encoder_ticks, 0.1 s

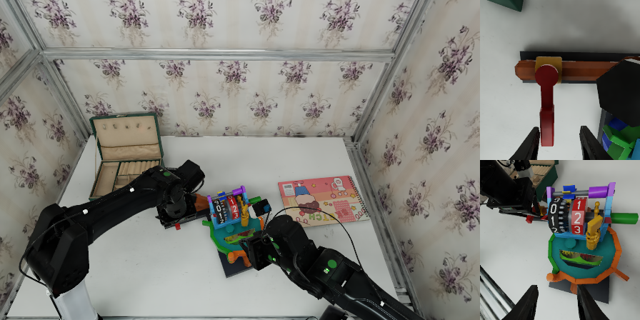R joints 46 50 42 -32 2 21, 197 -99 190, 56 54 -63, 52 -82 -25, 39. L joints -36 105 83 -61 -8 -57, 308 108 92, 17 5 -98, 37 -93 2, 40. Camera -113 -62 867, 65 -1 -76, 0 -100 2
2568,2616,2527,1681,2066,2284,39,1636,3248,2992,1350,1960,1395,40

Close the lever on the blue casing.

2564,2616,2532,1678,2059,2277,40,1634,3212,3010,1289,1957,1405,40
